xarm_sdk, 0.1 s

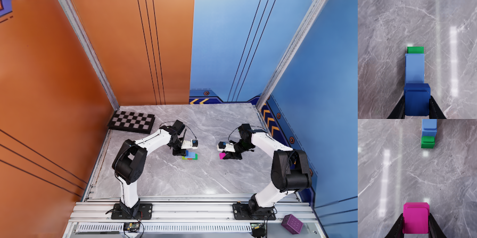R 275 -197 80, -2 57 -82, 100 1 -1, 31. L 298 37 72, -2 -43 -90, -100 2 1, 31. Camera -121 59 900, 64 1 -77, 1 -100 -1
right.set_servo_cartesian([275.5, -197.3, 80.4, -179.1, -34.6, 90.0])
right.set_gripper_position(280)
left.set_servo_cartesian([298.0, 37.3, 72.3, 179.3, -25.3, -90.6])
left.set_gripper_position(277)

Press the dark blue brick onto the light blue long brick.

right.set_servo_cartesian([275.2, -197.4, 80.3, -179.0, -34.6, 89.9])
right.set_gripper_position(175)
left.set_servo_cartesian([298.5, 33.0, 74.9, 178.6, -26.2, -90.2])
left.set_gripper_position(169)
